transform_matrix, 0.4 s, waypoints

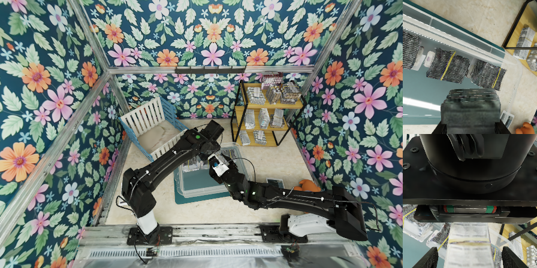R 260 -4 229, 91 34 -26, 42 -79 44, 66. L 319 23 221, 43 -23 -87, 43 -80 42, 42. Camera -120 73 885, 63 -1 -77, -1 -100 0
right matrix: 0.052 0.422 0.905 0.260 0.509 -0.791 0.339 -0.004 0.859 0.443 -0.256 0.229; gripper: 0.066
left matrix: 0.795 0.431 0.426 0.319 0.557 -0.797 -0.233 0.023 0.239 0.423 -0.874 0.221; gripper: 0.042

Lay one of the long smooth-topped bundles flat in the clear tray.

right matrix: 0.046 0.431 0.901 0.231 0.507 -0.788 0.350 -0.020 0.861 0.441 -0.255 0.231; gripper: 0.067
left matrix: 0.790 0.429 0.438 0.331 0.563 -0.791 -0.239 0.032 0.244 0.435 -0.867 0.228; gripper: 0.030
